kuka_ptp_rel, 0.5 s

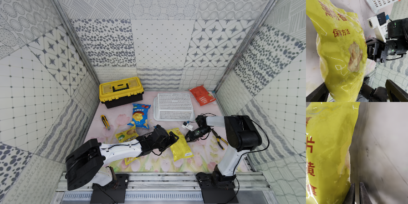R joints 2 110 53 -51 -47 -24, 229 -166 16, -26 72 -64, 20 -61 -77, 6. L joints -60 87 43 5 7 -82, 195 -61 110, 27 -73 -63, 22 -58 78, 91. Camera -41 61 799, 63 0 -78, 0 -100 0

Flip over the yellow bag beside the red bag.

R: PTP_REL {A1 0.03, A2 -0.76, A3 -0.94, A4 1.52, A5 -0.16, A6 1.25}
R: GRIP(6.1)
L: PTP_REL {A1 0.05, A2 0.12, A3 0.12, A4 0.05, A5 0.03, A6 0.03}
L: GRIP(91.5)
